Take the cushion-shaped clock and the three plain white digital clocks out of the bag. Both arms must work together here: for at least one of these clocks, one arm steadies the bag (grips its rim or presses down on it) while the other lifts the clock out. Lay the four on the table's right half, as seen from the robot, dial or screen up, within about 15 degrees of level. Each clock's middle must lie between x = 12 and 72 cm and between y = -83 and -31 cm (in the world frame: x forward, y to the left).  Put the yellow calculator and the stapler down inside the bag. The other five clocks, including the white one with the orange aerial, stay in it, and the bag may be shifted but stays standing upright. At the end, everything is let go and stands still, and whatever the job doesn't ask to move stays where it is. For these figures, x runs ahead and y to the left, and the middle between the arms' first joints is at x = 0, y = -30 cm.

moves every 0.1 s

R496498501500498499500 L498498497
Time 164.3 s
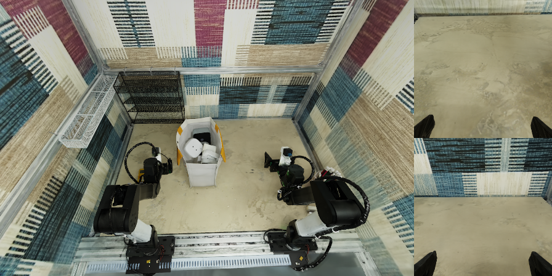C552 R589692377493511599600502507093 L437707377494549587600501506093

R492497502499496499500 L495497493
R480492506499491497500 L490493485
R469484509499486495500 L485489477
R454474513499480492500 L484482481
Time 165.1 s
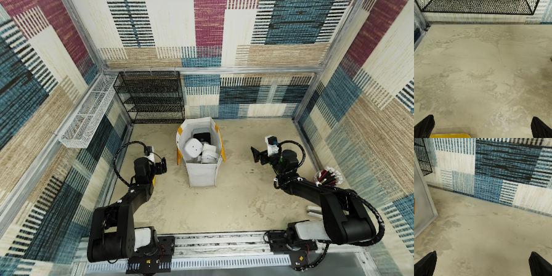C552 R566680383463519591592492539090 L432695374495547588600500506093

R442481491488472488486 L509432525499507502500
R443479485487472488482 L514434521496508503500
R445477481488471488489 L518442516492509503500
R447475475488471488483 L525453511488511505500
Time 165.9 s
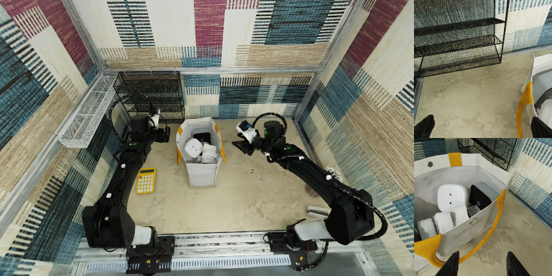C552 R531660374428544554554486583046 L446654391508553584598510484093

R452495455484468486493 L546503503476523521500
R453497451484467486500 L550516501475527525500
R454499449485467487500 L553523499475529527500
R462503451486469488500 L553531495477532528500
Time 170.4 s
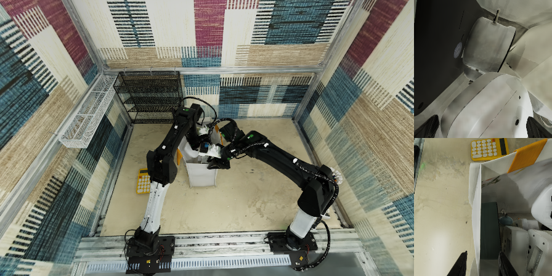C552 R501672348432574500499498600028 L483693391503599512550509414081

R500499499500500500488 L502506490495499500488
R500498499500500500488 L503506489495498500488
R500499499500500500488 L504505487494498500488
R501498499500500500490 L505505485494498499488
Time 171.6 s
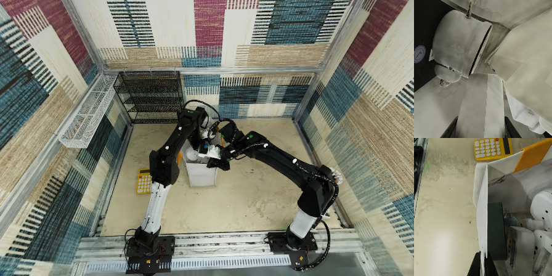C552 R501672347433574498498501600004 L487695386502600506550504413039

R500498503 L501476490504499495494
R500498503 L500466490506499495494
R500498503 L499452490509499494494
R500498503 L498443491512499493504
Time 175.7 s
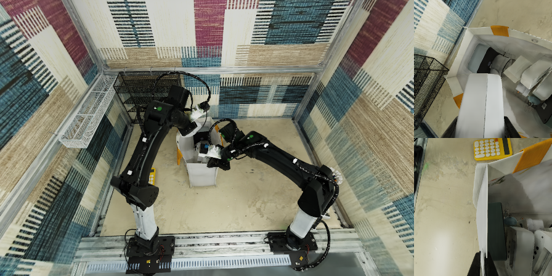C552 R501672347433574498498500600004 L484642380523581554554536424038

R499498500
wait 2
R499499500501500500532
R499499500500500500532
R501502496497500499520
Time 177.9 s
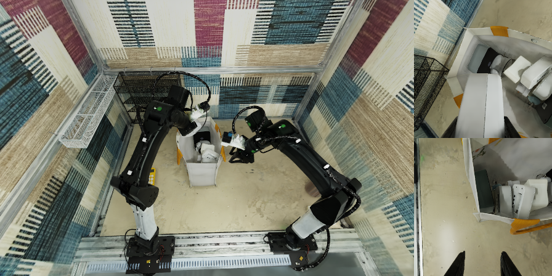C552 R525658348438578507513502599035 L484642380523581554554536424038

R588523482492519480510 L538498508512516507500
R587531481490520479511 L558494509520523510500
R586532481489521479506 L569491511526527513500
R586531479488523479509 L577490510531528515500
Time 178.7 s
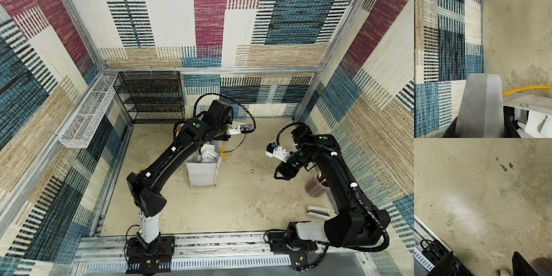C552 R579675339474596510566510575059 L524641379540561568501574432038

R579523464488525480500 L568548507518514514500
R568519466489521482500 L564561506513512512500
R557516468490518483500 L562564504511510509500
R541510475492511487500 L559563502510508506500
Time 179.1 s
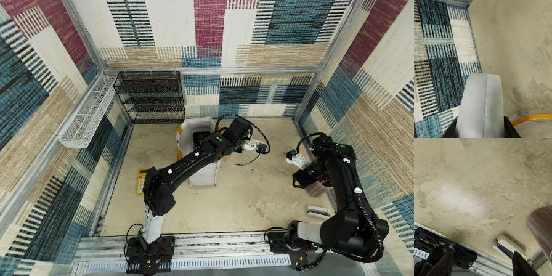C552 R603683330493600505587504549059 L545661377544559568478580444038

R529507480494507490500 L557563499510508504500
R517502488496502493500 L555564498510507502500
R510501491497499494500 L553567498510506501500
R506499493498498496500 L548567501509505499500
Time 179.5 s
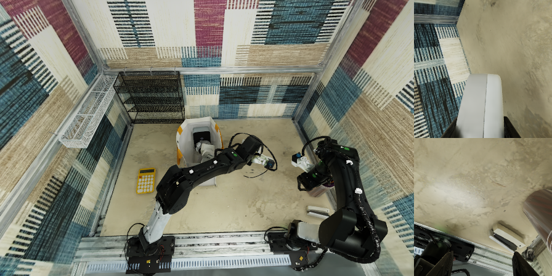C552 R608684327497600502590501544059 L559679375547558567470582450038

R504499493498498496500 L543567502509504498500
R504499493498498497500 L533559507507502498500
R503499493498498497500 L525550510506500498500
R503499494499498498500 L518538510505499497500
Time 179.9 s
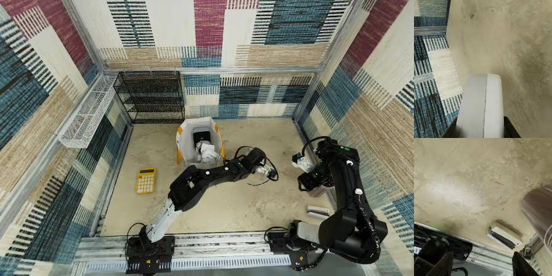C552 R609684327500600502589499545059 L569701376550555567468583455038

R502500495 L514531510504499497500
R501500496 L510524507504499498500
R500501497 L507522505503499499500
R499500498 L505518503502498500522
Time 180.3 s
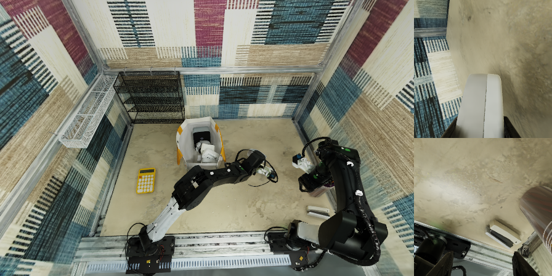C552 R609684326501600502589498546059 L571705377552552568470586458041

L503517502501498500522
L502518501500498501515
L501520500
L500522500499498503500
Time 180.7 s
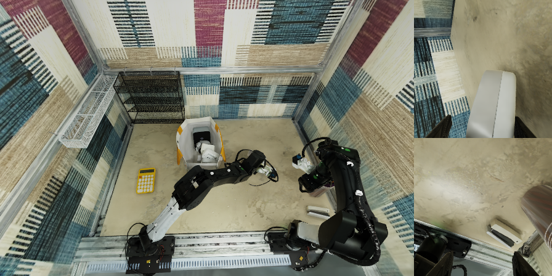C552 R609684326501600501589499546059 L572704378552550569472587459059

L500522500499498503500
L498522497499499503500
L497516494
L495509489
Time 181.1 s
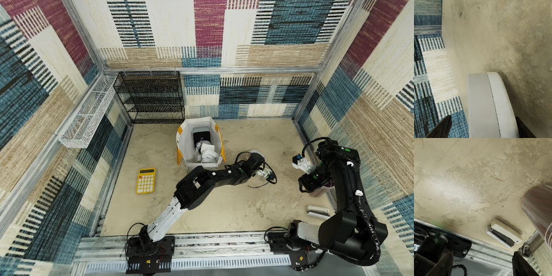C552 R609684326501600501589499546059 L570711378550552569469585458059

L493506486
L492502483
L493492483501500497500
L490488480
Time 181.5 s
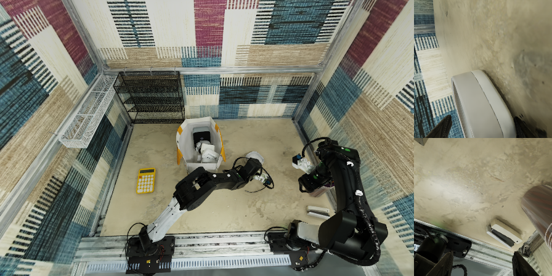C552 R609684326501600501589499546059 L568716374549552570469585458059

L488487477
L487479476
L487469477
L488458479
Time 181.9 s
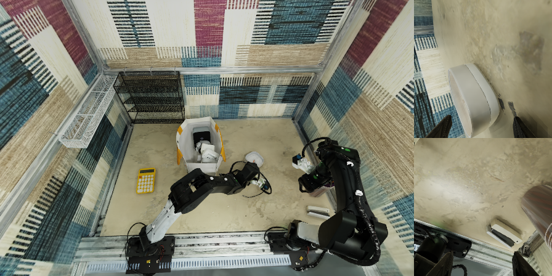C552 R609684326501600501589499546059 L563714367549553569468585458059

L488449480
L490454484
L491466486
L492483490
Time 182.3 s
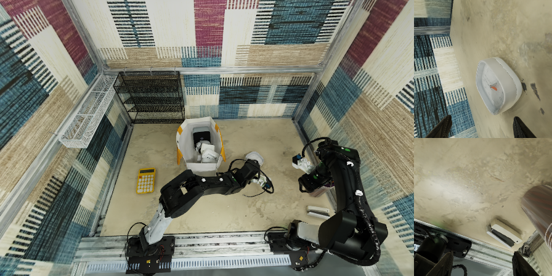C552 R609684326501600501589499546059 L562702364551549570471587460059

L492495492
L493497493
L495494494
L496492495
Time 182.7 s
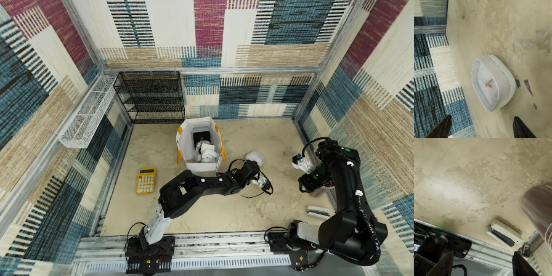C552 R609684326501600501589499546059 L560703363550552570469586458059

L497491496
L499491497
L500495498
hold
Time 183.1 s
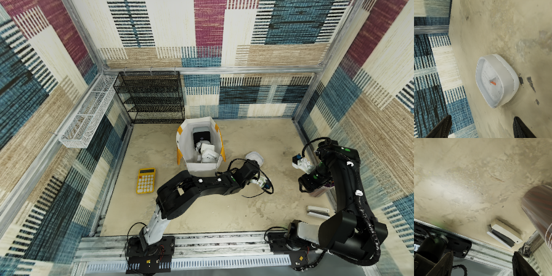C552 R609684326500600501589499546059 L560700362550551570470586458059

L499503500
L500502500
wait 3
L499496502
L497492504499500500500
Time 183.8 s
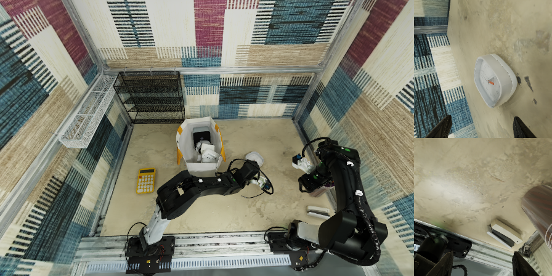C552 R609684326500600501589499546059 L560700362550552569470585458059

L493479508497501501500
L490465512495501500500
L485442517493502498500
L480427522491502497500
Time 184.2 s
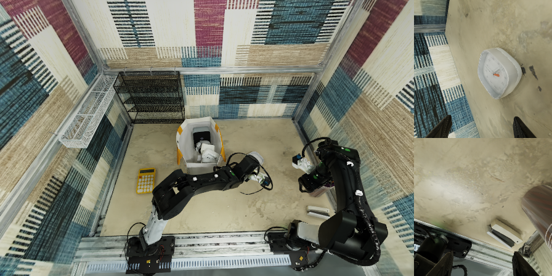C552 R609684326500600501589499546059 L557695363549556567467583454059

L470423521489502496500
L464429517486503498500
L454443510482503499495
L448453506479502500495
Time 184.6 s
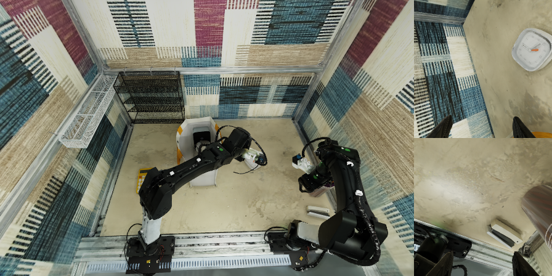C552 R609684326500600501589499546059 L548667372552557563474581448058

L438467501475501501494
L432475497473500501500
L425490494468497501494
L422501491464496500495
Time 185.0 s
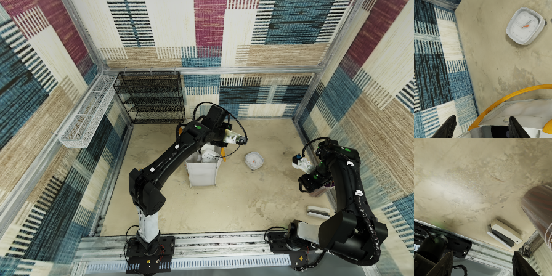C552 R609683326500600501589499546059 L523655378549571551479567429050

L423517487459493499500
L427529485456492498500
L440540484456492498500
L452545484458492497500
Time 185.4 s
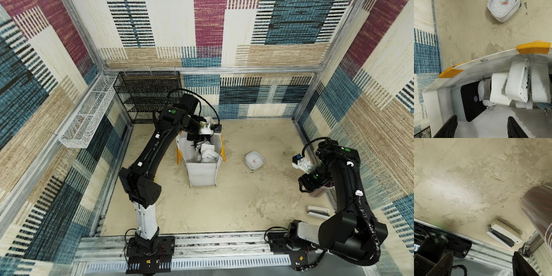C552 R609683326500600501589499546059 L498658378545584531491539408048

L469537483466494496500
L481525484474496495500
L494511487484499495500
L500506492489501496500
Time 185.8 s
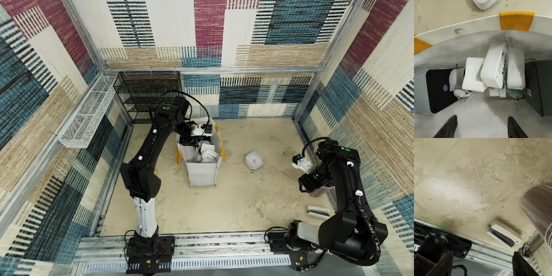C552 R609683326500600501589499546059 L491665375544588516497519402048

L502505495492501496500
L502506498494501497500
L501507498494501497500
L501507498494501498500
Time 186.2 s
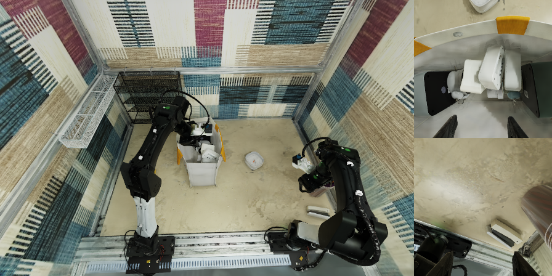C552 R609683326500600501589499546059 L491665374546588513497517401048

L501506499495501498500
L500504500497501499500
hold
L500498500
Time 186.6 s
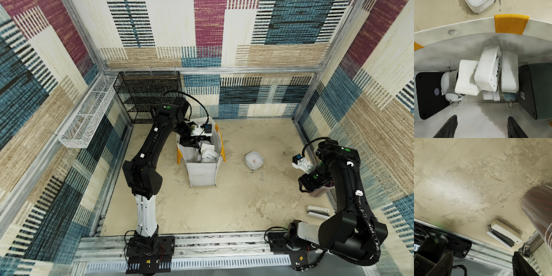C552 R609683326500600501589499546059 L491667374547588510497512401048

hold
hold
hold
hold
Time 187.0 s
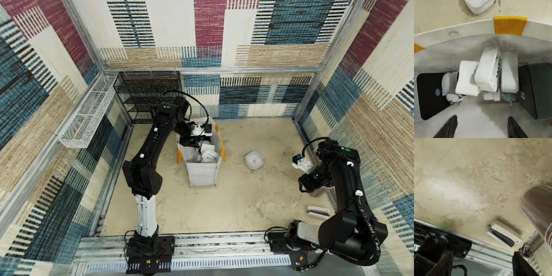C552 R609683326500600501589499546059 L492666374547588510496513401048

L502504501
L503508502499500500500
L508520503496500500500
L512531504493501501500
L516541505490501502500
L517544505490501502500
